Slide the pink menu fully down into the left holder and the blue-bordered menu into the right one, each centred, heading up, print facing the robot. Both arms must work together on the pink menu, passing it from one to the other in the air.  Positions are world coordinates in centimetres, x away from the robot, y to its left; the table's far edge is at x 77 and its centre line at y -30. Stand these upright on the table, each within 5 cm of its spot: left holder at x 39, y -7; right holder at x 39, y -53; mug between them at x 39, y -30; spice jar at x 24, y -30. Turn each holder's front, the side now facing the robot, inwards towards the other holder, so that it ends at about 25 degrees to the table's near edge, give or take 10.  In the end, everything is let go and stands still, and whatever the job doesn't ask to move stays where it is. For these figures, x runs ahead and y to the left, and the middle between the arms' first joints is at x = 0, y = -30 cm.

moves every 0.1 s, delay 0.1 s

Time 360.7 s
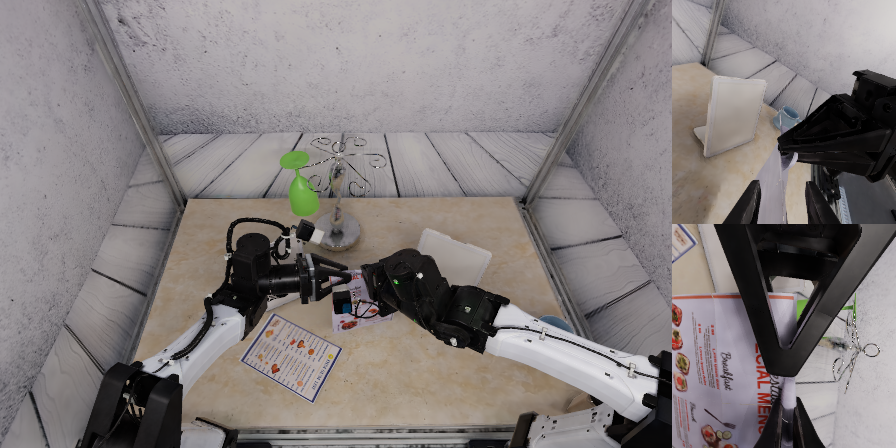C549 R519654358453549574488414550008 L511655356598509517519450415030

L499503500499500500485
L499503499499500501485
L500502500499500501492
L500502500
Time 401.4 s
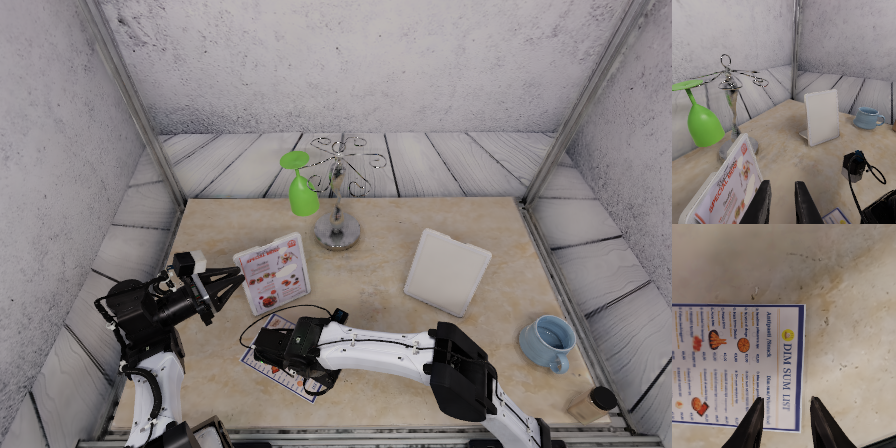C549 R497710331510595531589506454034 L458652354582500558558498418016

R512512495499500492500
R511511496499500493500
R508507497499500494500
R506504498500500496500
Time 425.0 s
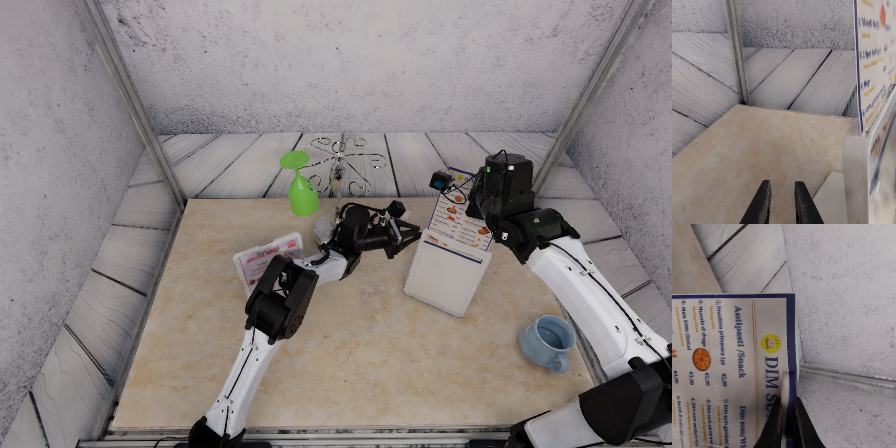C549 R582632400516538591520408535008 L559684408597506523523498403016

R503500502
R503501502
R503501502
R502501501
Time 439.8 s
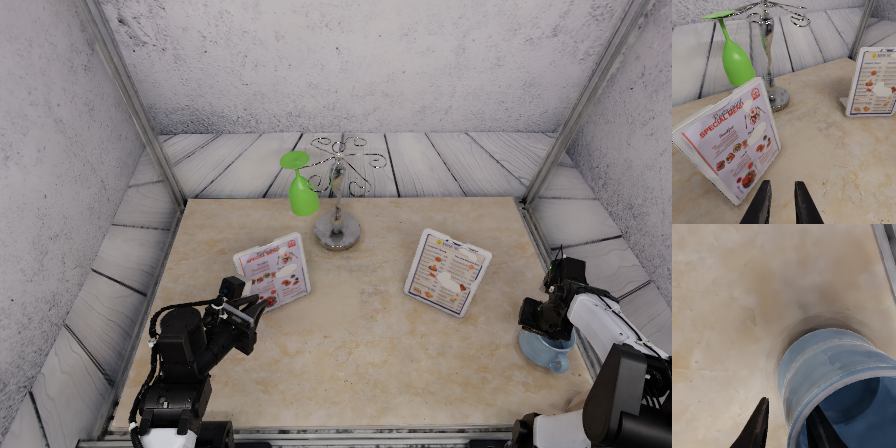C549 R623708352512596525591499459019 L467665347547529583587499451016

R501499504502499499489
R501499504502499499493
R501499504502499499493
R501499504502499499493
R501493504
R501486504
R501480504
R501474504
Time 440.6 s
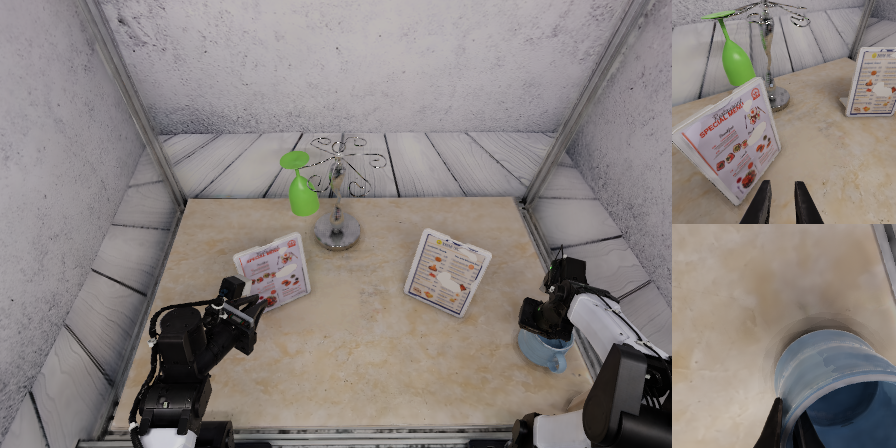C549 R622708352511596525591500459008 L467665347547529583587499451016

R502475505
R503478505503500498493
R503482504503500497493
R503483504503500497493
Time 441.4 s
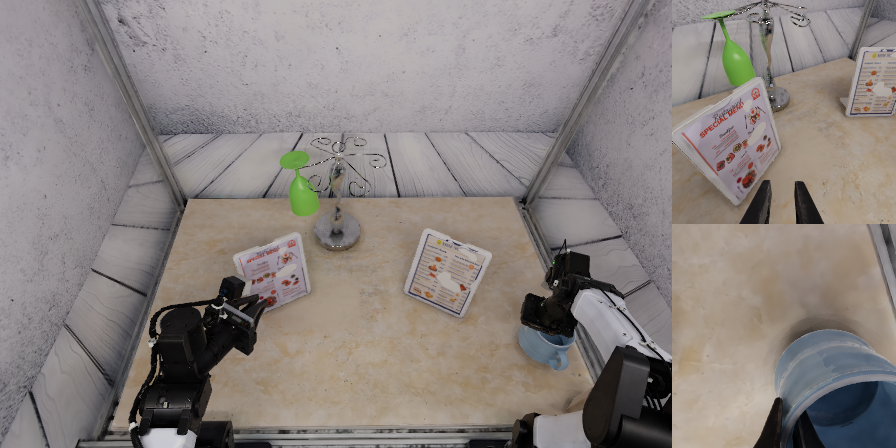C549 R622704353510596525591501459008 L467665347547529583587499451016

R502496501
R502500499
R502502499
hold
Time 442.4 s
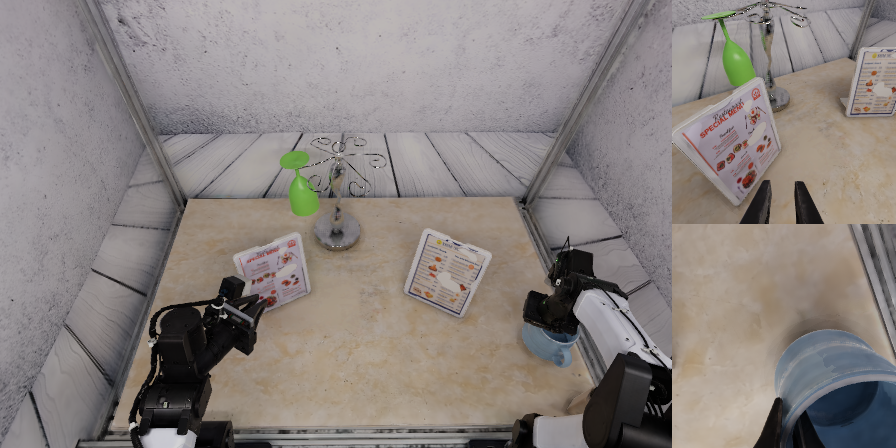C549 R622701353513595527592499460008 L467665347547529583587500451016

R462501475499497501493
R463503472498498502493
R463505472497498502493
R464506472496499501493
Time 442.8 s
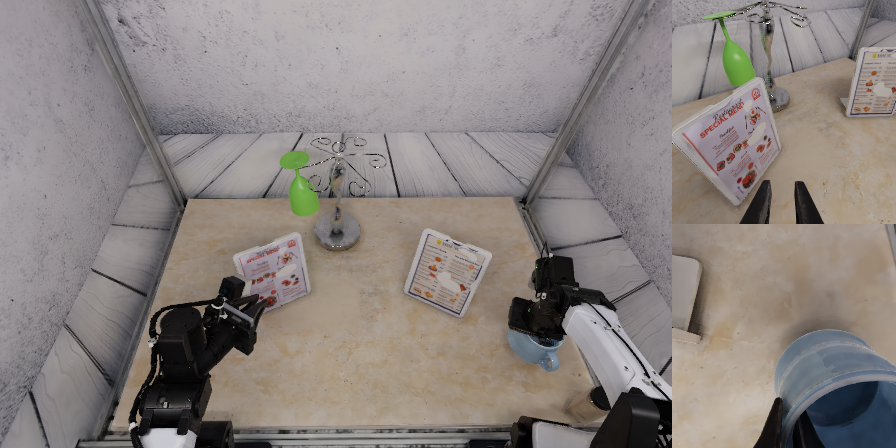C549 R611699349511595531594500467008 L467665347547529583587500451016

R462506472496499501493
R461506473496499501493
R461506475496499500493
R464507477496499500493
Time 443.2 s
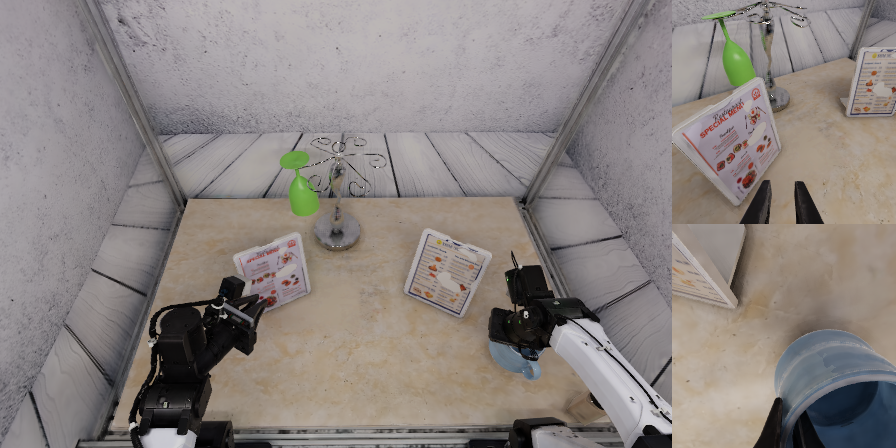C549 R597698343508595531597501475008 L467665347547529583587500451016

R464508481496499499493
R465508483497500499493
R465507486497499498493
R465506491497499498493
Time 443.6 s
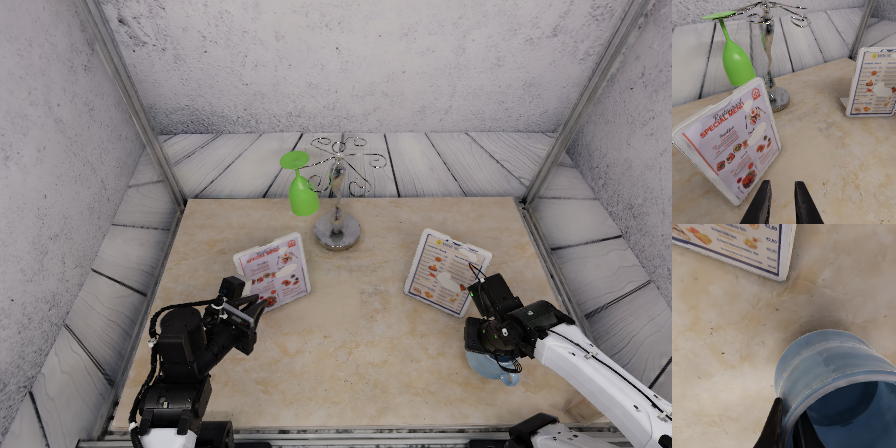C549 R582699339504595531599501485008 L467665347547529583587500451016

R465504497498498498493
R463501502499498499493
R461500505501496499493
R459500506501496499493
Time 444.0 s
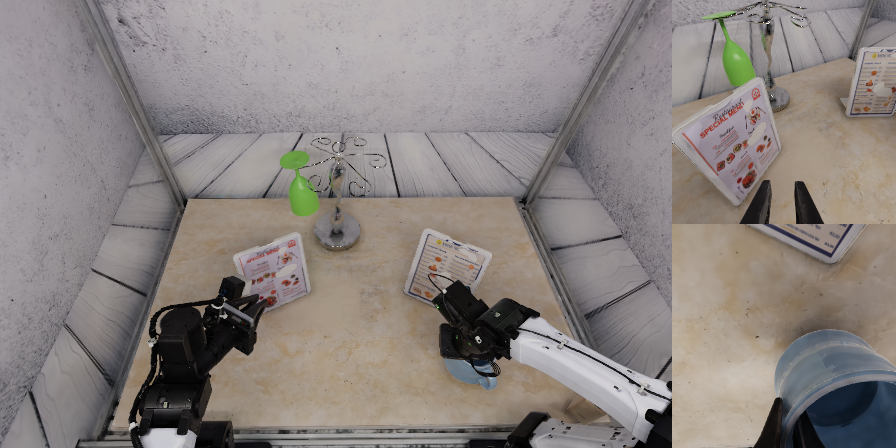C549 R569700337503596528600499493008 L467665347547529583587500451016

R458500506501495499493
R472500505
R473501506501497499493
R471501505501496499493
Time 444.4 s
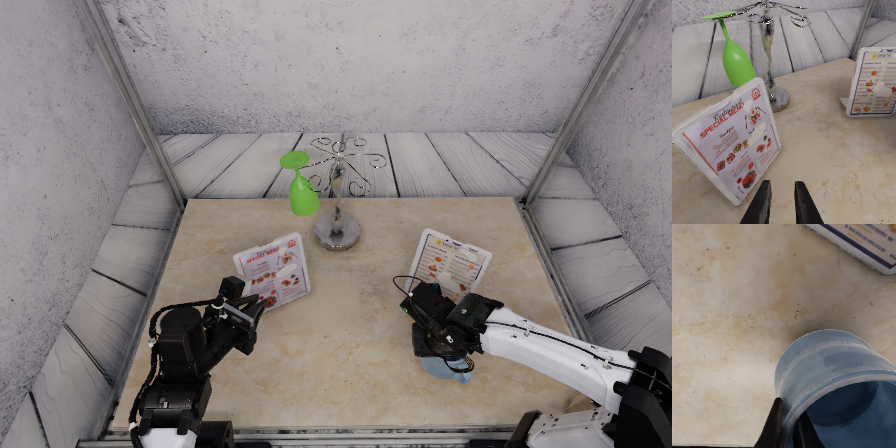C549 R556700338500596529600500501008 L467665347547529583587500451016

R462502505500493498493
R457502509500492499493
R458502512501493499493
R463502513501494499493
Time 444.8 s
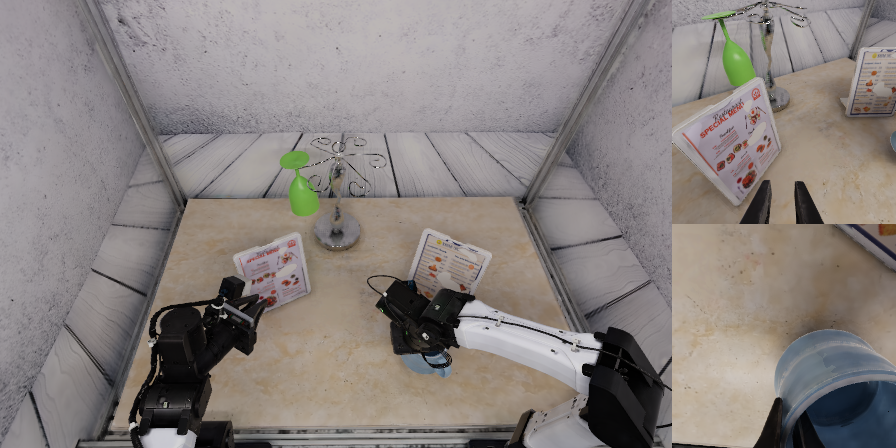C549 R543700341497596529600500509008 L467664347547529583587500451016

R466503516500493498493
R467504521500493498493
R471504521499493498493
R474505524499494498493
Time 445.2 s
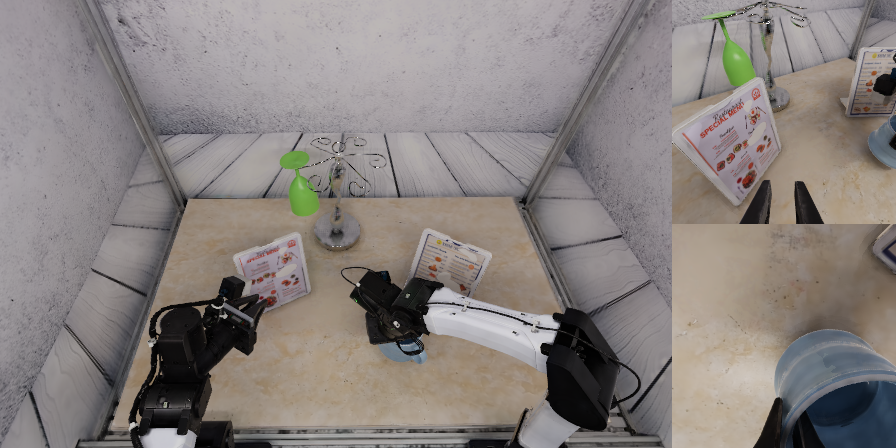C549 R531700347495595530599500516008 L467664347547529583587500451016

R476505527498494498493
R478506527498494498493
R483507531497496498493
R487508532497496497493
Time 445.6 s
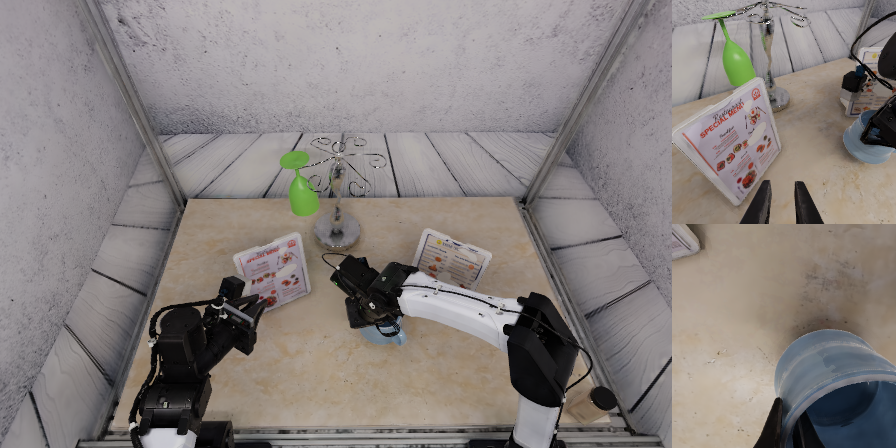C549 R521700357493595532598500522008 L467664347547529583587500451016

R488508535496497497493
R488508535496496497493
R490508532496496497493
R492509525496497497493
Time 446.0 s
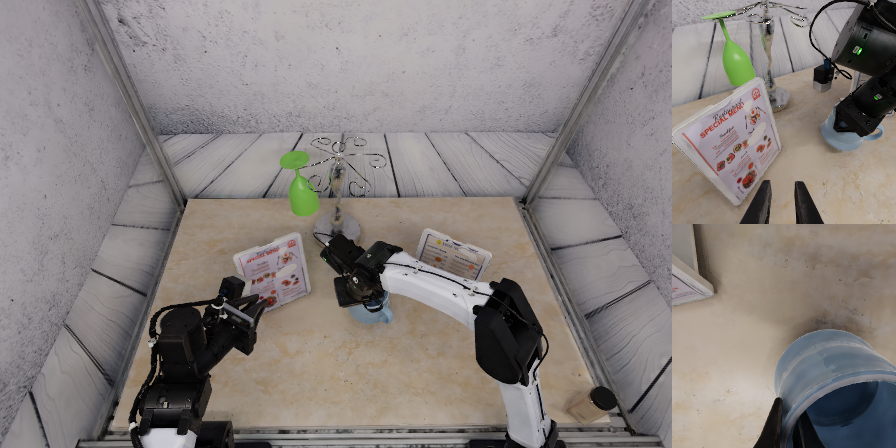C549 R515700370492594532597500524008 L467664347547529583587500451016

R495509518495497497493
R498513511495498497493
R499515508495498497493
R501517506495499498493
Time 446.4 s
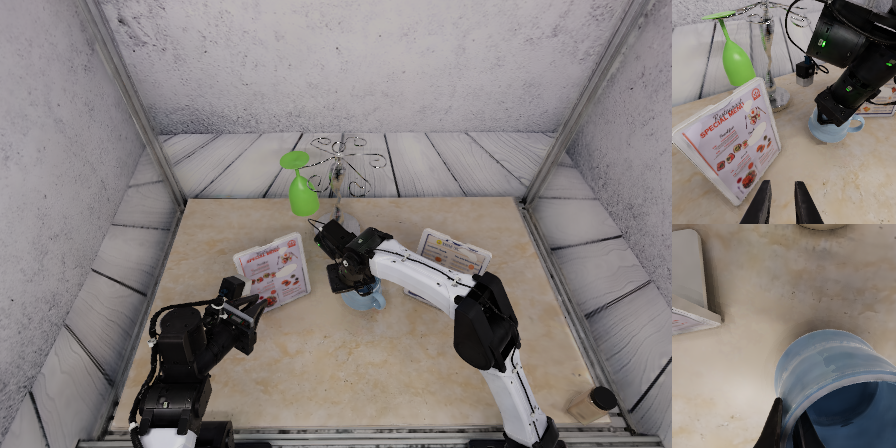C549 R511701378492594532596499526008 L467664347547529583587500451016

R501515505495499498493
R502515502496499499493
R502515501497500499493
R502516500497500499493
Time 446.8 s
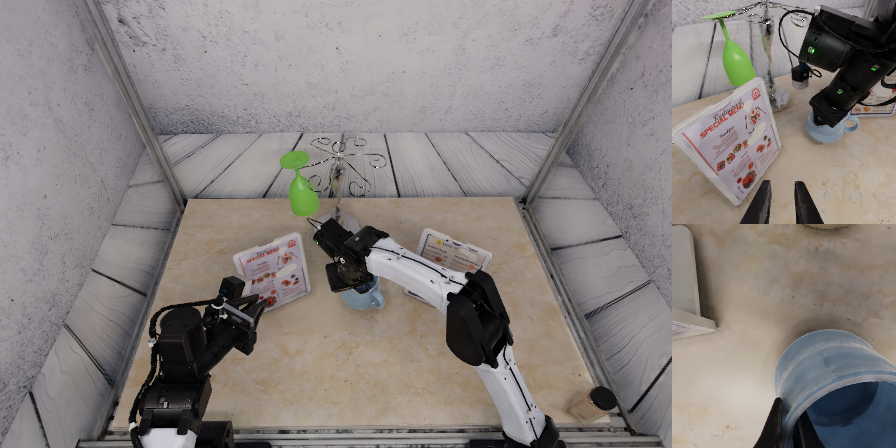C549 R511703380493595531596499527008 L467664347547529583587500451016

R501518500497500499493
R502520499497500499493
R502519499497500499493
R503517498497500499493
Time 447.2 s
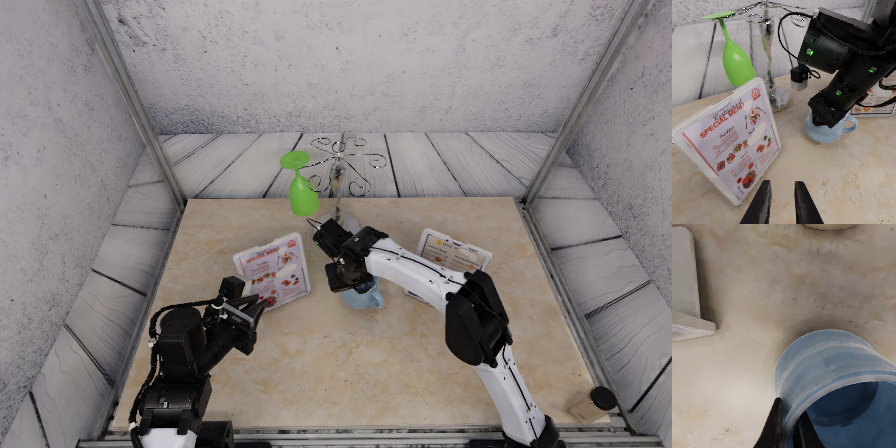C549 R510704380492595531596499527008 L467664347547529583587500451016

R503514498497500499493
R503514498497500499493
R503514498496500499493
R503514498496500499493
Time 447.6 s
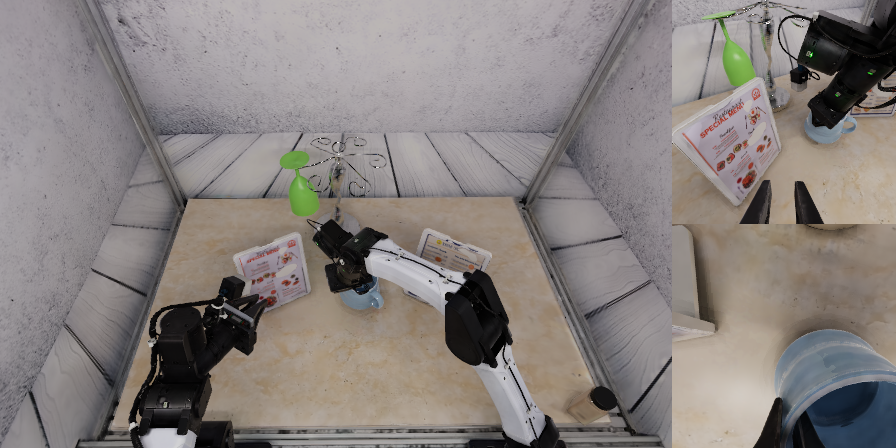C549 R510705381492595531596499528008 L467664347547529583587500451016

R503513498497500499493
R503510498
R502505498
hold
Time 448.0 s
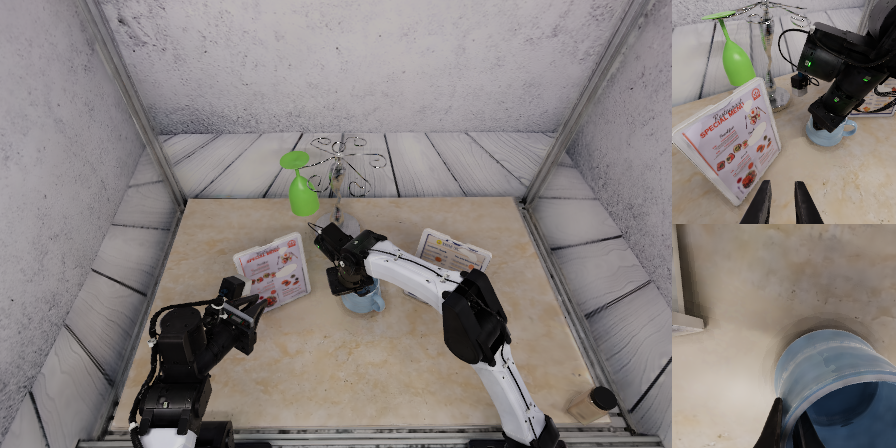C549 R511708380493596528596499528008 L467664347547529583587500451015

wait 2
R499499500500500500519
R499498500500500500519
R499484500500501500522
R500471499499501500507
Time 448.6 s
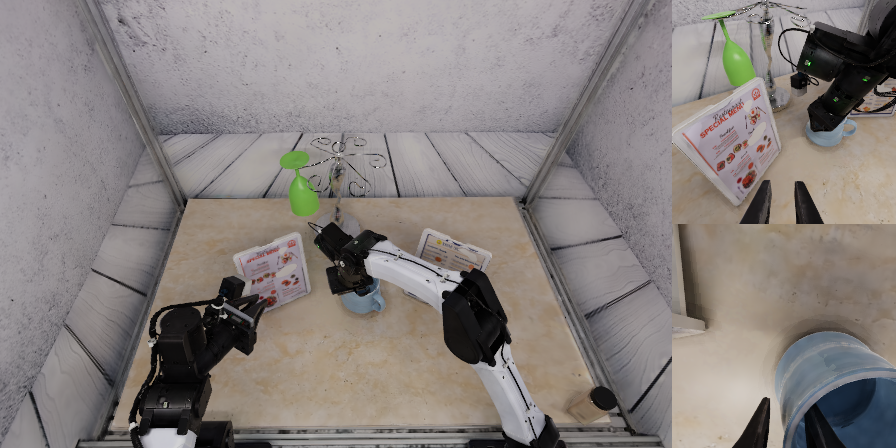C549 R511708380493595529596499528027 L467664347547529583587500451015

R504460494499500499508
R509461487497500498505
R521475472495500496500
R528477461495499496500
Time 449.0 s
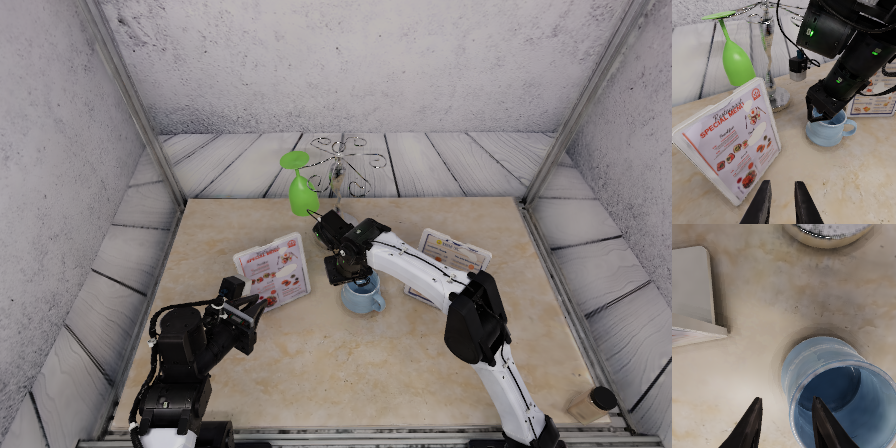C549 R510698381491595531596500528036 L467664347547529583587500451015

R529476458496499497500
R526474458
R524478459
R524484455498499500500
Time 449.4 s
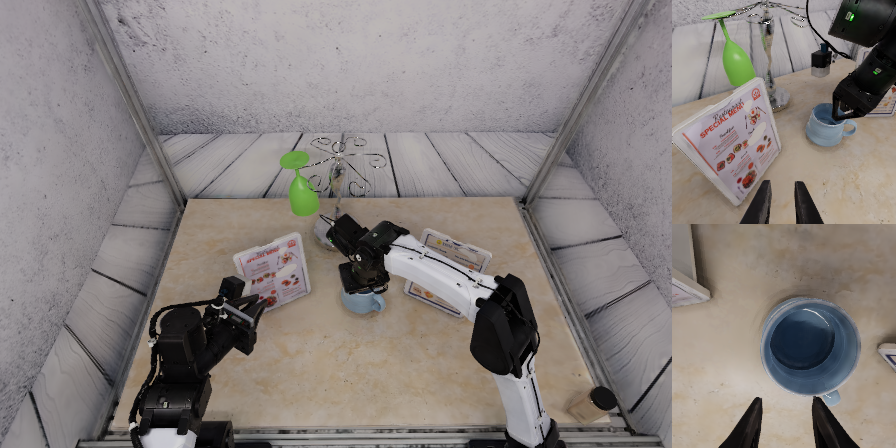C549 R520693371494596527596498528036 L467664347547529583587500451015

R516487467
R515486470499499501500
R518487468
R524488459497499500500
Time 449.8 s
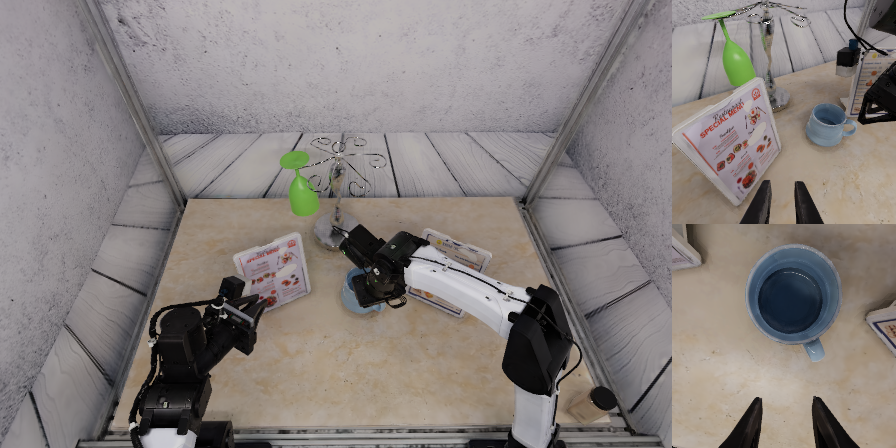C549 R527690361494596526595497530036 L467664347547529583587500451015

R517488467
R519487470
R525491468497499500500
R533493462495499499500
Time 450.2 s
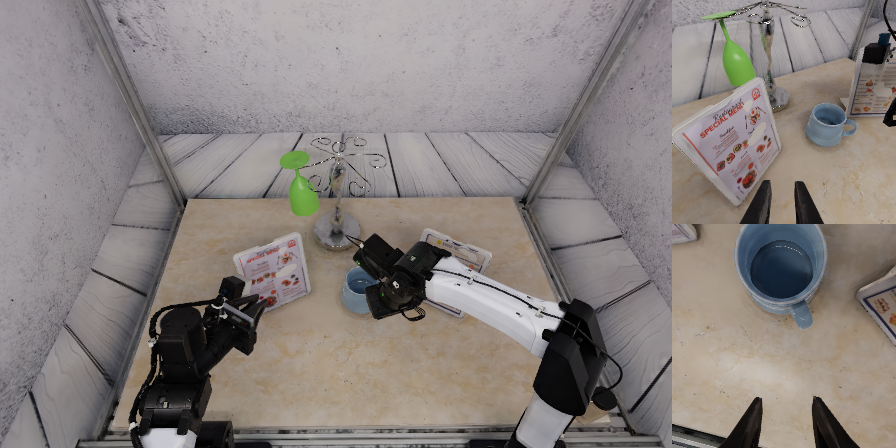C549 R533688353494596526595498531036 L467664347547529583587500451015

R536490463496498499500
R539490466495498499500
R541494467495497498500
R545496471494498497500
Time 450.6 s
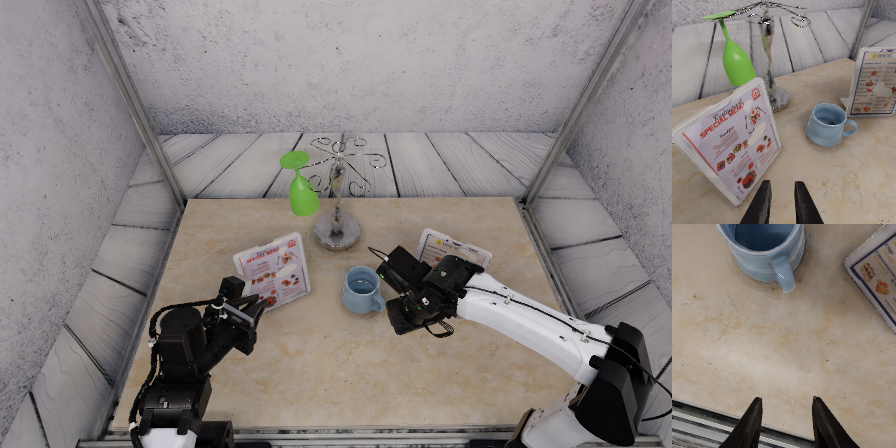C549 R543685344492597525595499532036 L467664347547529583587500451015

R547498472493497496500
R547498473493496496500
R534499478494496497500
R534500478493495497500
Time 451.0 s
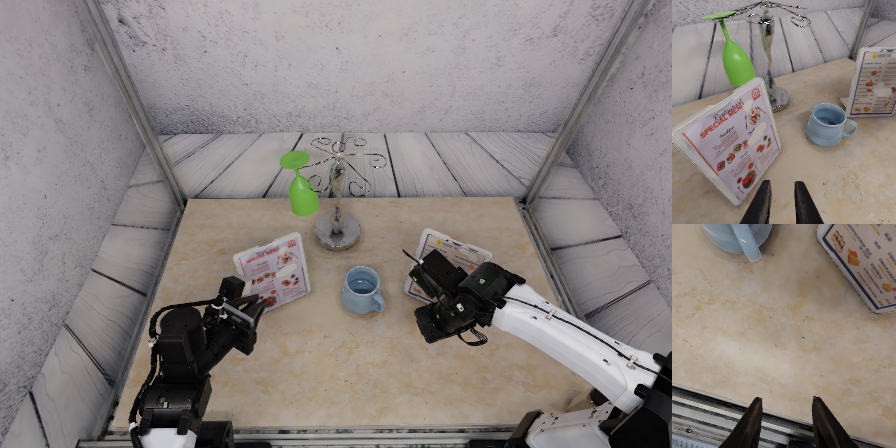C549 R557684339494597523595499532036 L467664347547529583587500451015

R537500479493495497500
R545501477492496497500
R535500478493495497500
R534500476493494498500
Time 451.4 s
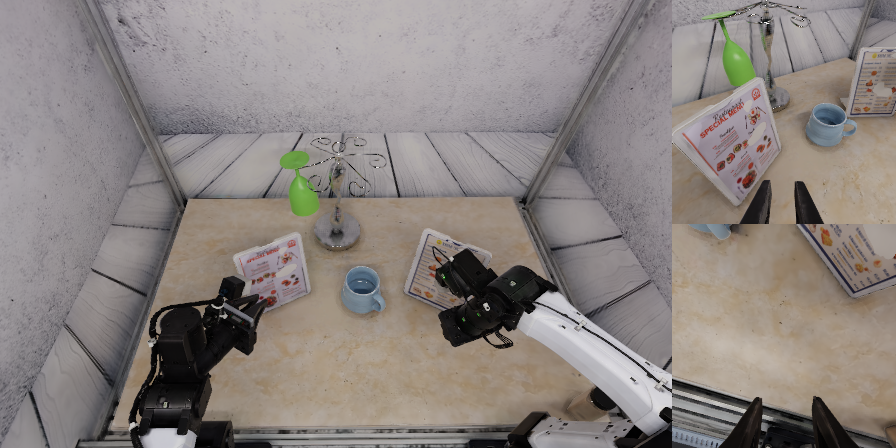C549 R568683337495598521594498533036 L467664347547529583587500451015

R535502476492493498500
R543502474492494498500
R532501476493494498500
R530501475493493498500
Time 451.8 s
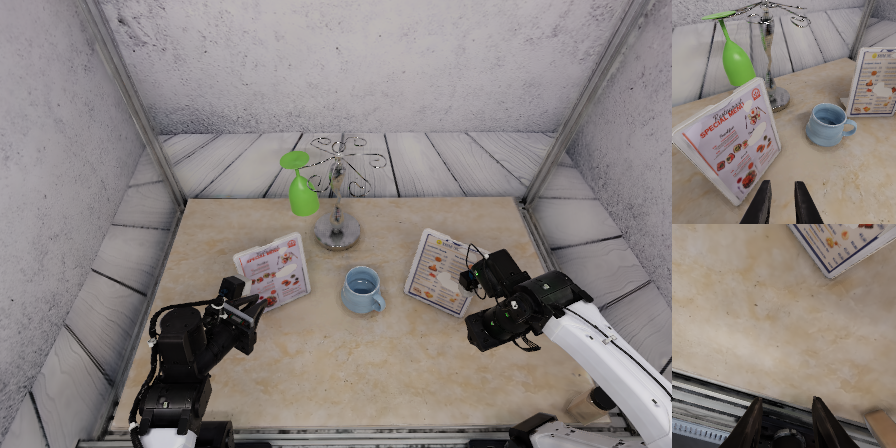C549 R580682334496598519594497534036 L467664347547529583587500451015

R531503474492492499500
R539503473491494499500
R528502475492493500500
R525502474492491500508
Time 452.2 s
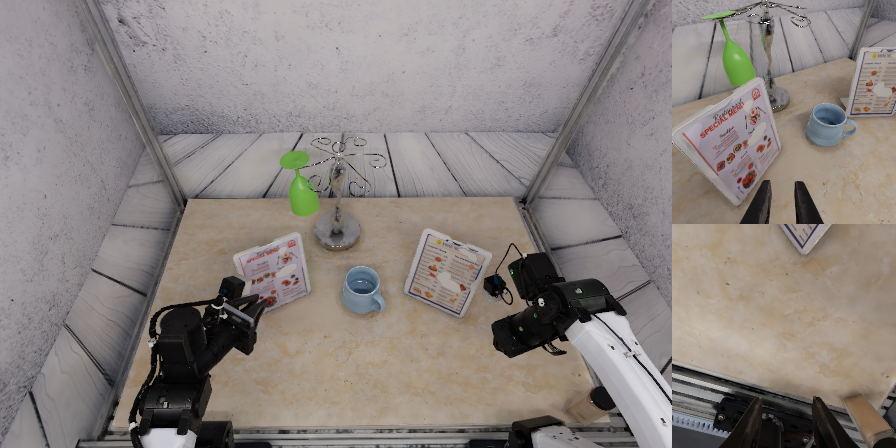C549 R593682331498599517594496534036 L467664347547529583587500451015

R527503473492490501508
R534504471492492501505
R522503475493492502500
R519503475493490502508
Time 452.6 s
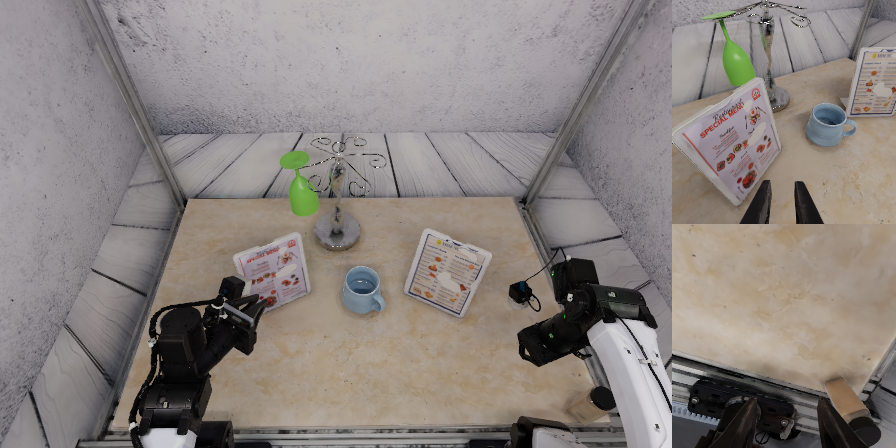C549 R605683327501599514594495534044 L467664347547529583587500451015

R521503475493489503508
R530503473493492503500
R518503477493491504500
R516503480494489505508
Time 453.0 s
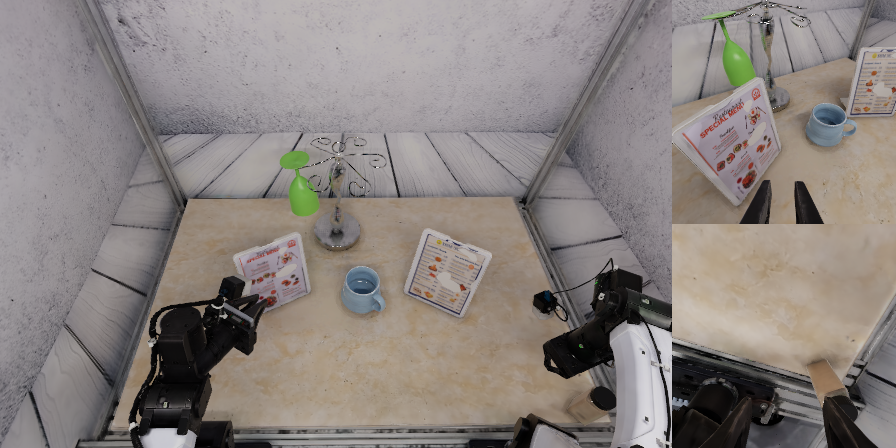C549 R617683321502599510593494536051 L467664347547529583587500451015

R519502480495489505508
R527501478495492504500
R518499484497492504500
R516497488498491503506
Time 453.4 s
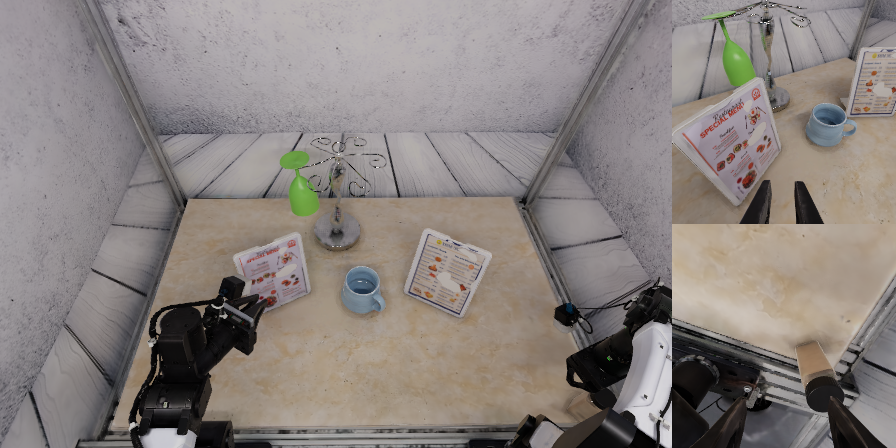C549 R627685316500600505592498539058 L467664347547529583587500451015

R515496490499492502506
R517496490498494502500
R514497491498494502500
R510497492498495502500
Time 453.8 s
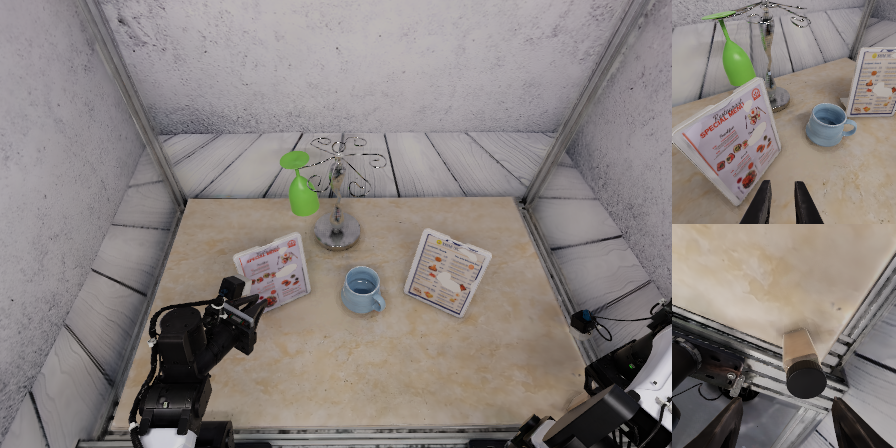C549 R634686313500600504590498543064 L467664347547529583587500451015

R505497493499496502500
R503496494499497503500
R502496495498497503500
R502497495498498503500
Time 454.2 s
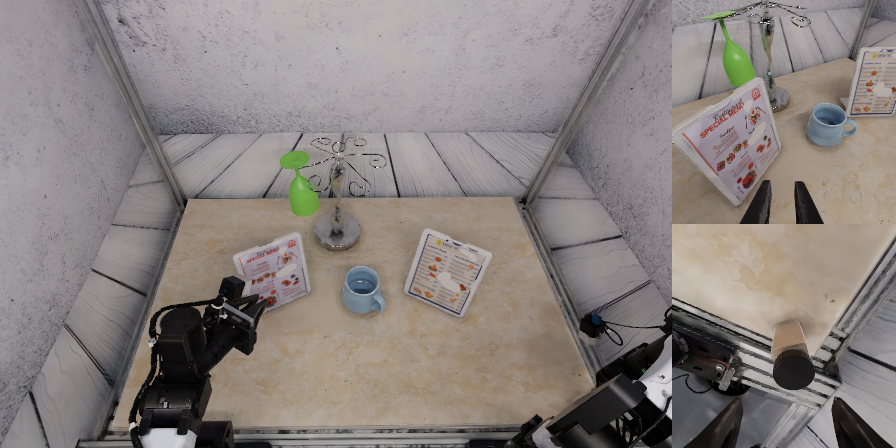C549 R638686311501600504589498545064 L467664347547529583587500451015

R502497495498498503500
R502497494498499503500
R501496495499499503500
R498497496499499503500
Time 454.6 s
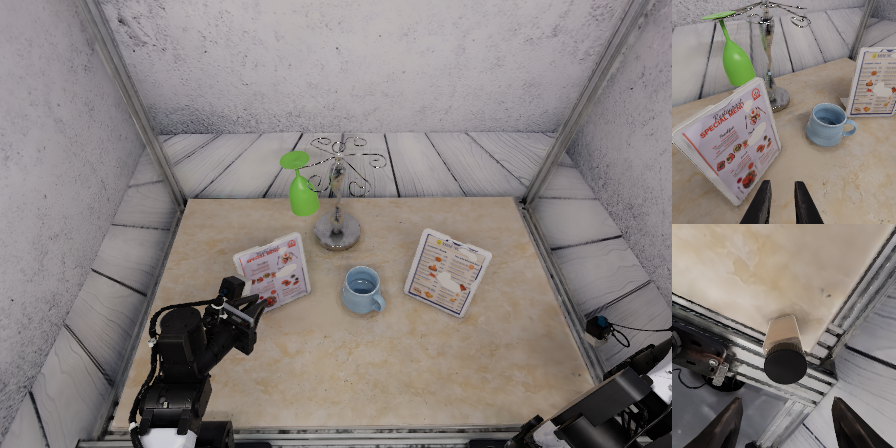C549 R641686310501600503589498546064 L467664347547529583587500451015

R495497496499499503500
R494496497499499503500
R493496497499499503500
R493496498499500503500
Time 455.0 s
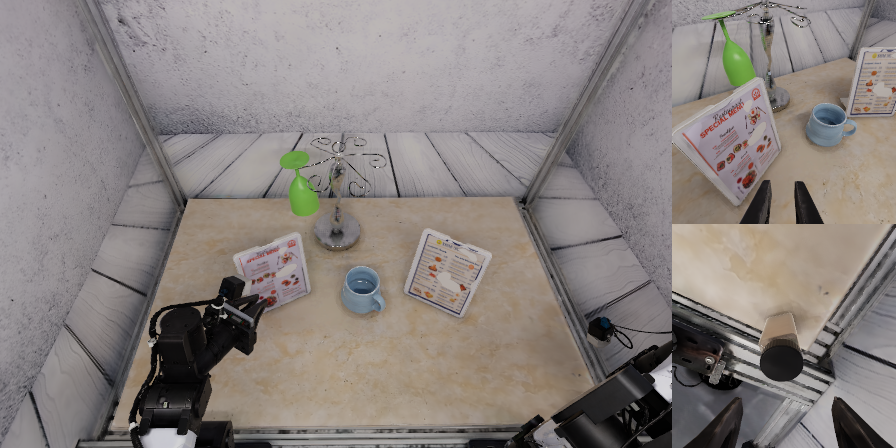C549 R642686310501600503588497547064 L467664347547529583587500451015

R493497498499500503500
R493497497499500504500
R493498497498500504500
R494499498499500503500
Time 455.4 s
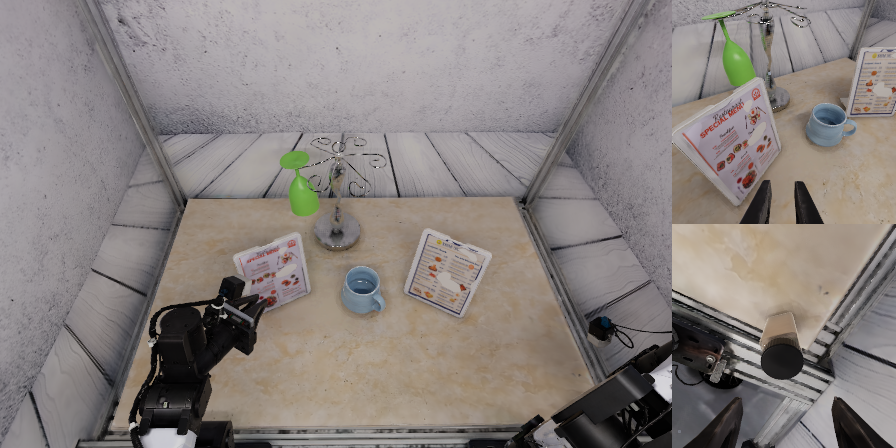C549 R642685310501600503588498547064 L467664347547529583587500451015

R495500499
R497501500
hold
hold
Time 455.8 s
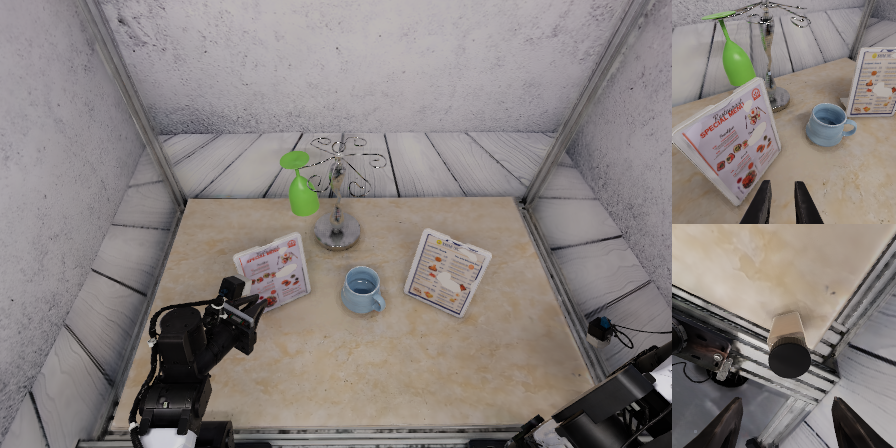C549 R641685309498600502588500547064 L467664347547529583587500451015

hold
R500504501500497500500
R501507500500494500500
R502513500500487500505
R503519500500482500505
R505522501501479500500
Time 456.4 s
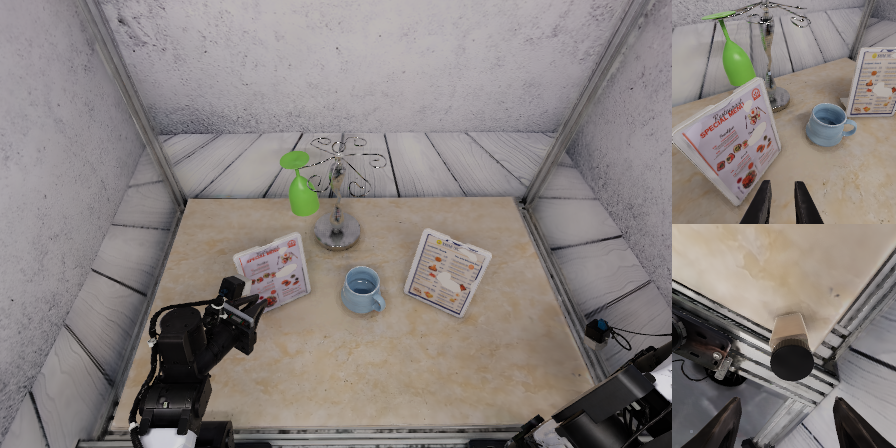C549 R640687309497600501585501552067 L467664347547529583587500451015

R507523502501478499500
R507526502501483498500
R506530503501487498500
R506535503501492498500
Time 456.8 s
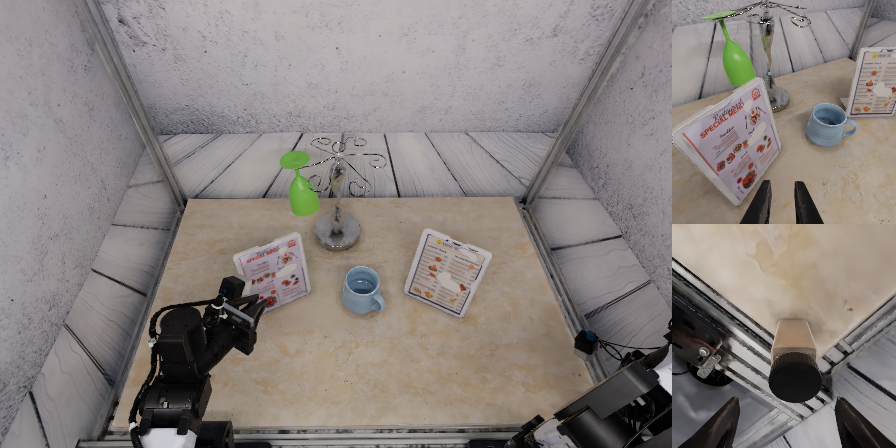C549 R640693309496600500574503567068 L467664347547529583587500451015

R506537504502496498500
R507527504502498497500
R508522505502499496500
R509519505502499496500
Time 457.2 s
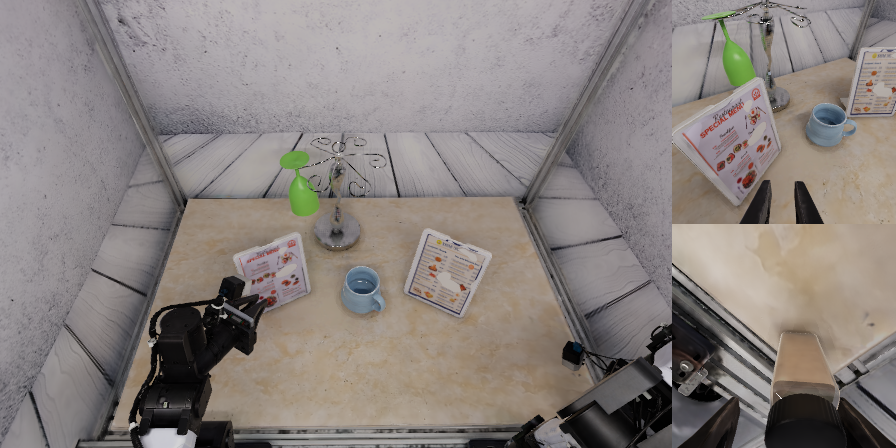C549 R640703308495600500571504570068 L467664347547529583587500451015

R506519503
R504516502
R504510502501499498492
R504507502501499499492
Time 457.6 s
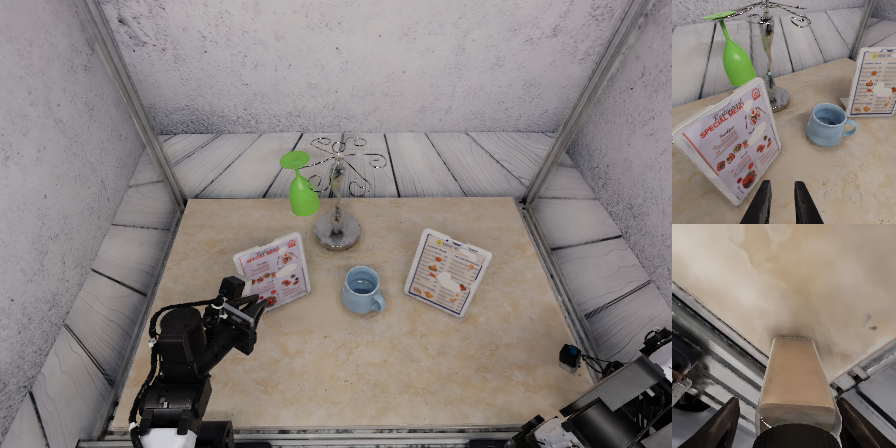C549 R641707309496600501571502570067 L467664347547529583587500451015

R503505501501499499490
R501505501501499500494
R501504501501499500465
R500504500500499500467
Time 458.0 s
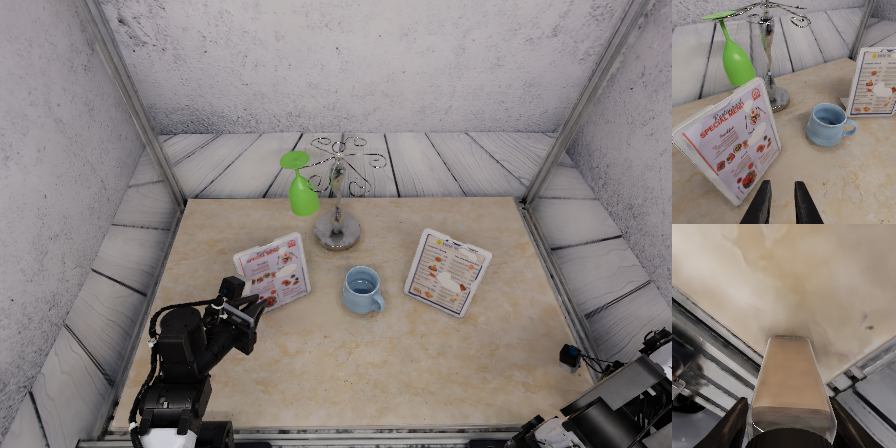C549 R641708309497600501571501570049 L467664347547529583587500451015

R500504500500500500481
R500504500500500500481
R500504500500500500481
R500497500
R500490500
R500484500
R500479500
R501480500
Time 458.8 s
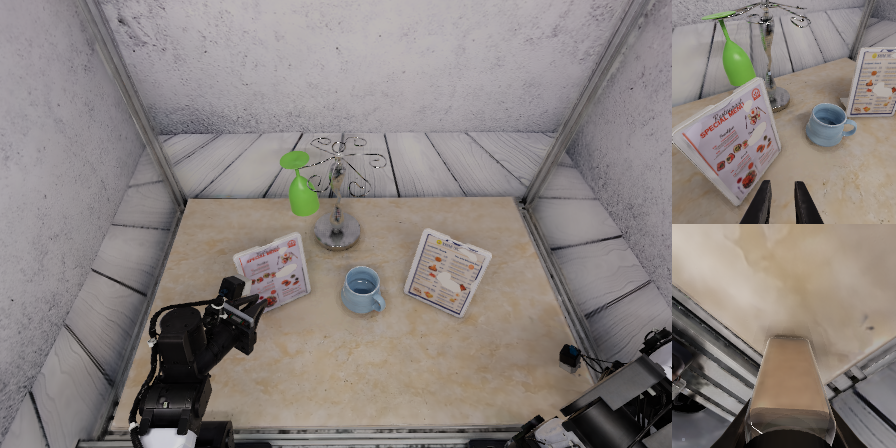C549 R641707309497600501571501571043 L467664347547529583587500451015

R500484500
R498489500
R499490500
R500490500
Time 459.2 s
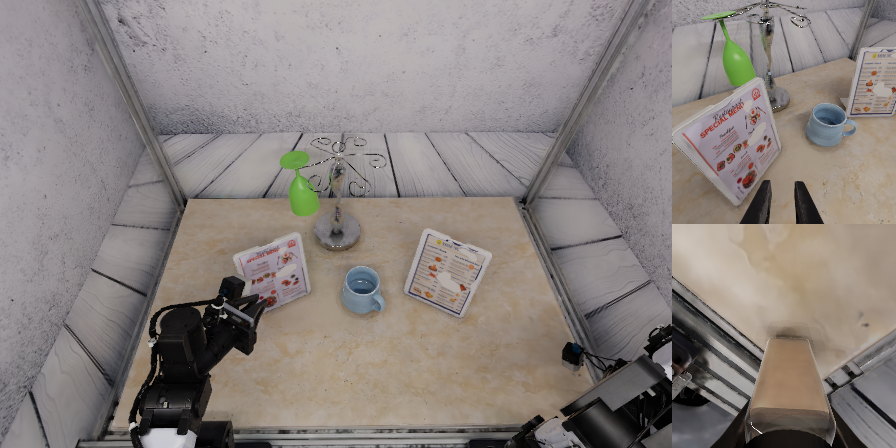C549 R641705309496600501571502571043 L467664347547529583587500451015

R501489501
R501491501
R501494501
R499498500
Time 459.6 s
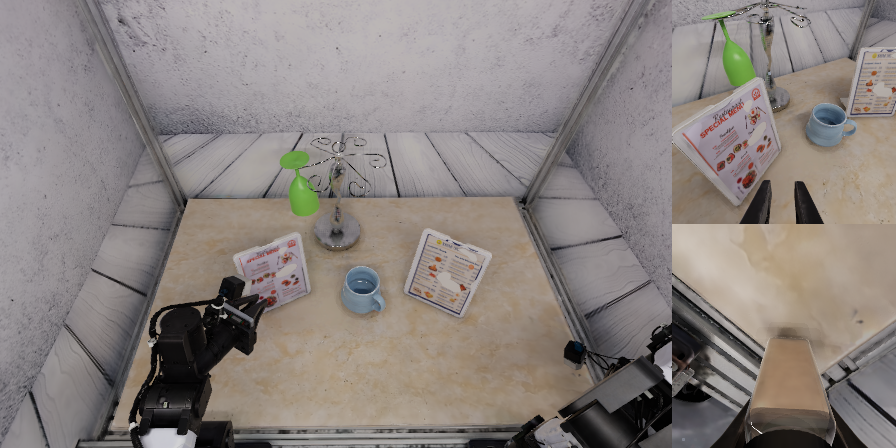C549 R642703309497600501571501571043 L467664347547529583587500451015

hold
hold
hold
hold
